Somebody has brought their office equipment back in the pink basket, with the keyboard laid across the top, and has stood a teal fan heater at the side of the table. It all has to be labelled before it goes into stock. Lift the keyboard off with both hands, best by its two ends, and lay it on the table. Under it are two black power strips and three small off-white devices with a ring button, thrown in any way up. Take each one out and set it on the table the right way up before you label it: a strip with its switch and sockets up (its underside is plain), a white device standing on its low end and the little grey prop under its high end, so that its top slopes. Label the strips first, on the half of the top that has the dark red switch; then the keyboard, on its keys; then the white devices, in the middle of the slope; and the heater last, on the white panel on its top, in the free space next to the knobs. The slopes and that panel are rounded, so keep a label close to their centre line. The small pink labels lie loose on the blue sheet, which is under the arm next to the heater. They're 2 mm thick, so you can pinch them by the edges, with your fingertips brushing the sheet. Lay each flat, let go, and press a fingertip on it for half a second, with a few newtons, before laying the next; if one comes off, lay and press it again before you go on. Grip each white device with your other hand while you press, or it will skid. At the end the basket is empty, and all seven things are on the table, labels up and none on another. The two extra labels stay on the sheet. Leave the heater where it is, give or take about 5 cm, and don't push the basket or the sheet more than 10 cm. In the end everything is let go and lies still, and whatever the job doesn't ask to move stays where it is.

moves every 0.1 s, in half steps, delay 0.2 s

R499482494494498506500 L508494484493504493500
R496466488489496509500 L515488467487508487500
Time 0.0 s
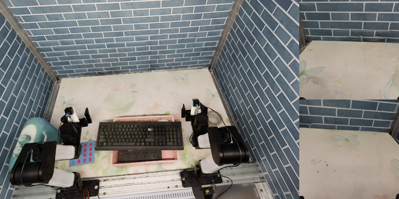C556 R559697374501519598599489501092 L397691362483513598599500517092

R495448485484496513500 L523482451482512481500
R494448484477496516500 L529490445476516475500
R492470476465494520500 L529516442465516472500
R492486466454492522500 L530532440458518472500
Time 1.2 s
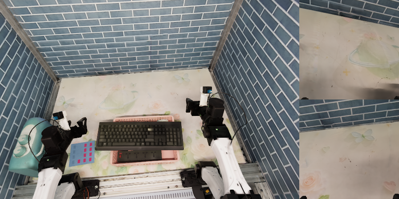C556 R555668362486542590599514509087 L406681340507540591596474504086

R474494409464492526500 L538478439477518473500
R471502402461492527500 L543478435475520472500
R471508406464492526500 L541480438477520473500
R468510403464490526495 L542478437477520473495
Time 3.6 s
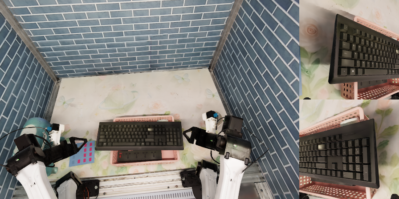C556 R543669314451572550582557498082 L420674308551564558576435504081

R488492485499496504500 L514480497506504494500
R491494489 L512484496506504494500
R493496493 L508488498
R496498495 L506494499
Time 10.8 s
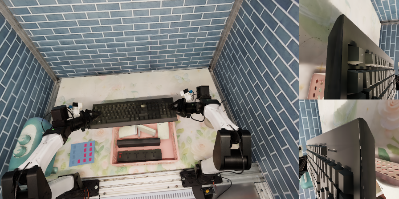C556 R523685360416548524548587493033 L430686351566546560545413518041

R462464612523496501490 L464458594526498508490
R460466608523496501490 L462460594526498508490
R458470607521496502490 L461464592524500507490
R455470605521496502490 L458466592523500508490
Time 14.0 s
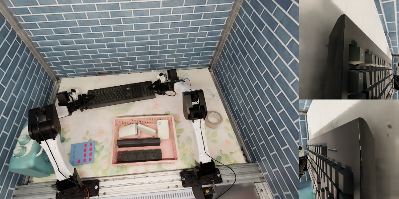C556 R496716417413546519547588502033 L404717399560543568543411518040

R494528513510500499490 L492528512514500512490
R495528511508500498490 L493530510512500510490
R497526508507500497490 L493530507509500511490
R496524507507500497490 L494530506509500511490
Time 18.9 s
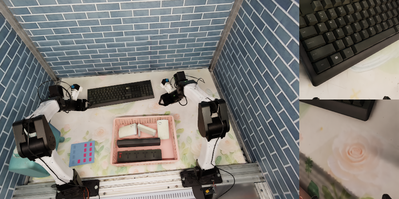C556 R518703382449584519577536552065 L404703378546574550589464471064

R491370437525480543500 L547416435503518481500
R487368458524486544500 L544418445503512478500
R484370458525484545500 L545418443503512478500
R486380448522482543500 L548422438501514477500
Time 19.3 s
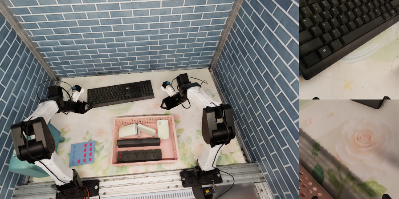C556 R521700374448583518572532561065 L406700373549574546586468460064

R491382430521480540500 L555422428500518478500
R485382450520486542500 L550424439500512478500
R484380448522484543500 L550422439501514477500
R485386442522482543500 L550424435501514477500
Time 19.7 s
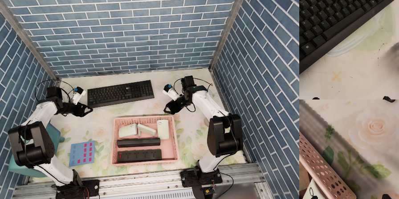C556 R524694364446582518565527572065 L409697367553574542580472447064

R489388426520480542500 L554422425501518477500
R483392443517486543500 L547426435499512476500
R481390442520484542500 L550424435499512476500
R482394436519484541500 L551426430499514476500
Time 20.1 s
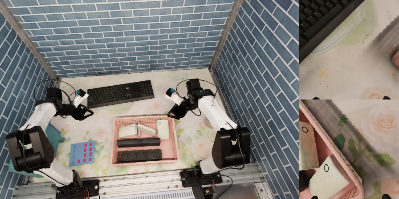C556 R527688355445582518556520581065 L413693361557574537572477435064

R489392423519482541500 L556422422500516474500
R480396439517486543500 L550426435499510473500
R480398436517486543500 L550426432499510473500
R480402429516484542500 L552426429499512473500
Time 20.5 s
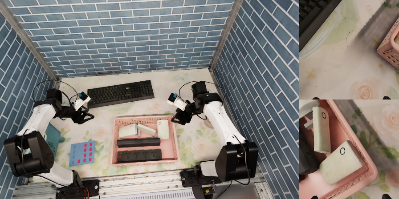C556 R530683345444581517546513588065 L417690354560573532562482424064

R485398418519482541500 L555424421500516474500
R478404435517488543500 L550426432497508472500
R477402432517486543500 L551426430497508472500
R477402430517486543500 L553428427497510472500
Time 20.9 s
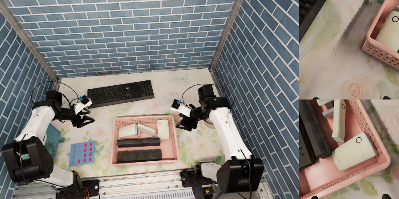C556 R533678335443581515535507594065 L421686348564572528551488415064

R481396420520484542500 L558424419499514473500
R473398439520490542500 L551428430497506472500
R464408464517498543500 L552424424497508472500
R458422487512504544500 L553426420498510470500
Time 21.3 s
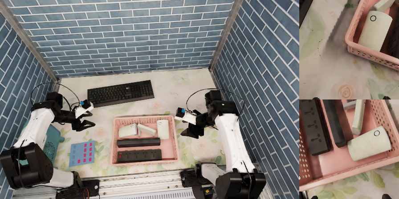C556 R537674324442581511522503597065 L425683341567570523538494408064

R460428500510510543500 L555424417498512470500
R460428507512514544500 L548432431493504471500
R460428510510518543500 L544434438491500470500
R458432509510516543500 L541438441488498471500
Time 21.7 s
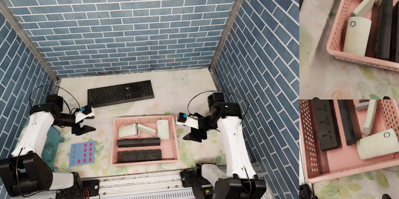C556 R537672320442581508516502599065 L429679334571568519525501403064

R460442507505512539500 L540438440488498471500
R462456506500508536500 L540438443488496471500
R467466507498504532500 L537440448487492472500
R472472506500502526500 L535442451484490473500
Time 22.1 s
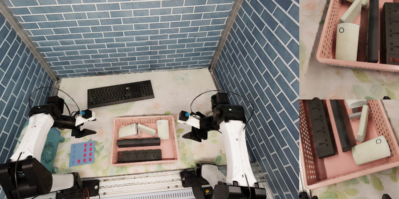C556 R536667320437576515521498598065 L432677329573567515516505401064

R475478505502500523500 L534442453484490473500
R481482504503498517500 L534442453483490472500
R486486500501496513500 L532444454483490472500
R491492499502496508500 L530446458482488473500
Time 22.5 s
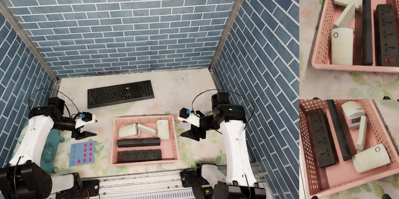C556 R533665321432571516524500597065 L434675326574566514511509401064

R494496498 L527448463480484472500
L525450466479482474500
L524450468477482473500
R502502497 L523450469477482473500
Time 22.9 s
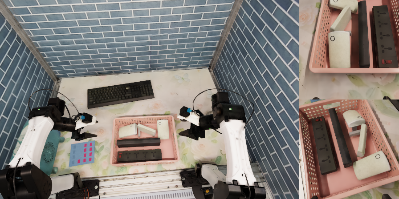C556 R532663321428567516523501597065 L435675325575565513508511401064

R502502497 L523450469477482473500
R502502497 L520454473478482476500
R502502497 L518464480478484478500
R502502497 L514476490479484484500
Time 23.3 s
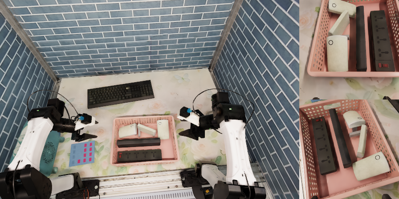C556 R531663321428567516522500598065 L436673323577563512508510401064

L508486498483486489500
L503492502487490494500
L501496503492494497500
hold
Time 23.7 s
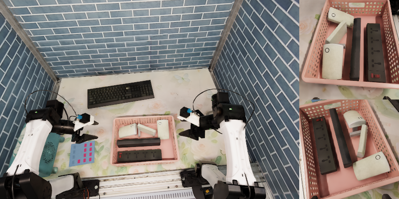C556 R532663321428567516522500598065 L438669320581558512513502401064

L498500503
L498500503
L498500503
L498500503
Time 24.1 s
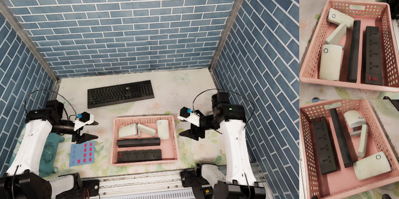C556 R532663321428567516522501598065 L438668320581557512516499401064

L498502503
L498502503
L498504503
L499504502
